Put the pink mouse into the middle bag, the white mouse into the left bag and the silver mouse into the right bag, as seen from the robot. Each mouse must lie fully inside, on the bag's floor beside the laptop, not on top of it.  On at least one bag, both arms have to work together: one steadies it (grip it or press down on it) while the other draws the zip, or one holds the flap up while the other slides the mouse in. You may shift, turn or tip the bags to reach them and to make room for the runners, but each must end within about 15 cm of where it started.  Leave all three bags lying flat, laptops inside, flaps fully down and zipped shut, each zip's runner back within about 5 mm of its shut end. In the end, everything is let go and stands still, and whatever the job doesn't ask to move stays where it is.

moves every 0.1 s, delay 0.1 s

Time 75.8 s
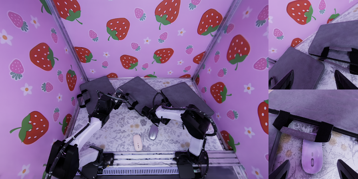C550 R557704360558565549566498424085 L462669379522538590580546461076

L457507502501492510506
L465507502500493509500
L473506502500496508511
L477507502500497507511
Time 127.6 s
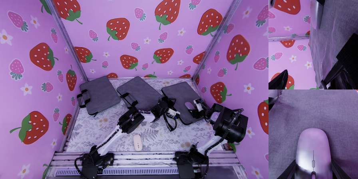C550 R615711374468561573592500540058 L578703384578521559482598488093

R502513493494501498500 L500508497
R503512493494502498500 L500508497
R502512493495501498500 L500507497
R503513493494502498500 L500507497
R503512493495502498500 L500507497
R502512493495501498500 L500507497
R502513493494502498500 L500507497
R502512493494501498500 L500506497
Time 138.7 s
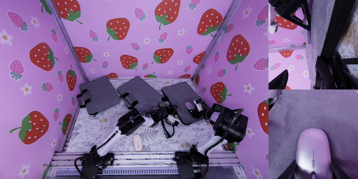C550 R615711374468561573592500540058 L578707368585524546478597489092

R502512493494501498500 L506485474501503499500
R502512493494501499500 L507486479
R502512493494501498500 L507486484500501499500
R502512493494501498500 L504486489
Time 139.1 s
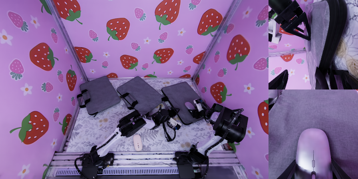C550 R615711374468561573592500540058 L581707362587524543478597490092

R502512493494501498500 L505486492
R502512493494501499500 L507487493
R502512493494501499500 L509487493
R502512493494501498500 L510487494
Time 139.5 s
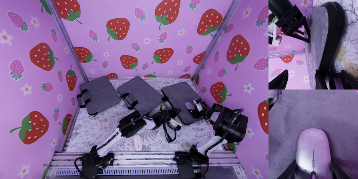C550 R615711374468561573592500540058 L582707361587525542477597490092

R502512493494501498500 L509489496
R502512494495501498500 L507493499
R502512493494501498500 L506497500
R502512493494501499500 L504501498
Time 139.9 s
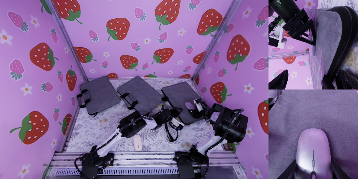C550 R615711374468561573592500540058 L585703361588522542479597491092

R502512493494501498500 L502504497
R502512493495501498500 L501505497
R502512493494501498500 L501504497
R502512493494501498500 L501502497
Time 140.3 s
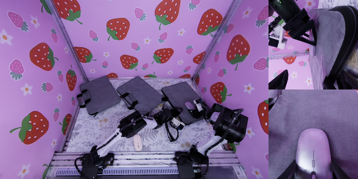C550 R615711374468561573592500540058 L585704362588523543479597491092

R502512493494501498500 L501501497
R502512493494501498500 L501500497
R502512493494501498500
R502512493494501498500
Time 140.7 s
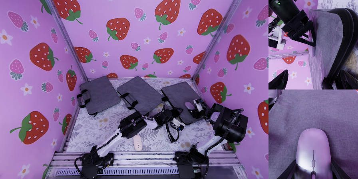C550 R615711374468561573592500540058 L586704361587523543479597490092

R502513493494502498500
R503512493494502498500
R503512493494502498500
R503512493495502498500
R503512493495502498500 L501500501
R503512493494502498500 L501501503
R502512493494502498500 L501501505
R503512493494502498500 L501500507
R503513493494502499500 L499500508
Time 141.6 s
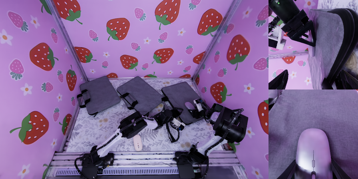C550 R615711374468561573592500540058 L586704361587523543479597490092

R503512493494502498500 L498501509
R503512493495502498500 L498501509
R503512493494502498500 L498500511
R503513493494502498500 L497500512
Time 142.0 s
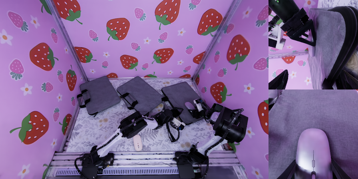C550 R615711374468561573592500540058 L586704362587523544479597490092

R502512493494501498500 L497500511
R503512493495502498500 L497500511
R503512493494502498500 L497501510
R503512493494502498500 L497500512
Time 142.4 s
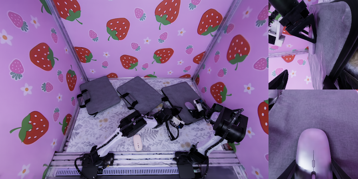C550 R615711374468561573592500540058 L585704364587523544479597489092

R502512493494501498500 L496501514
R503512493494502498500 L494501517
R503512493494502498500 L493500518
R503512493494502498500 L493500518
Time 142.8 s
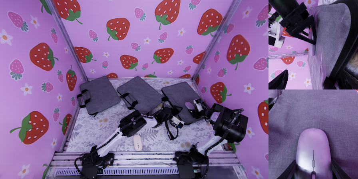C550 R615711374468561573592500540058 L586704364588524541479597489092

R503512493494502498500 L493500517
R503512493494502499500 L494500516502498500500
R503512493494502498500 L494500515502498500500
R503512493495502498500 L494500515502498500500
